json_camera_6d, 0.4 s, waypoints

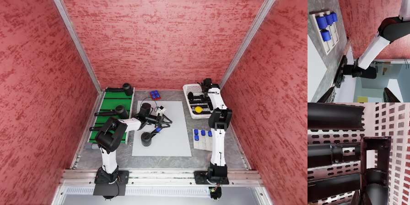R 454 -12 1057, 34 37 87, 93 -26 -25, 2. L 101 141 816, 97 25 -4, 11 -55 -83, 56. Camera 893, 1 -63 -78
{"right": {"position": [0.454, -0.012, 1.057], "rotation": [-0.130, -0.894, 0.429, 0.932, -0.257, -0.253], "gripper": 0.002}, "left": {"position": [0.101, 0.141, 0.816], "rotation": [0.233, -0.794, 0.561, 0.105, -0.553, -0.827], "gripper": 0.056}}

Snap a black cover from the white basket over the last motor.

{"right": {"position": [0.452, -0.017, 1.053], "rotation": [-0.131, -0.899, 0.419, 0.931, -0.257, -0.260], "gripper": 0.000}, "left": {"position": [0.101, 0.141, 0.816], "rotation": [0.233, -0.795, 0.561, 0.105, -0.553, -0.827], "gripper": 0.056}}
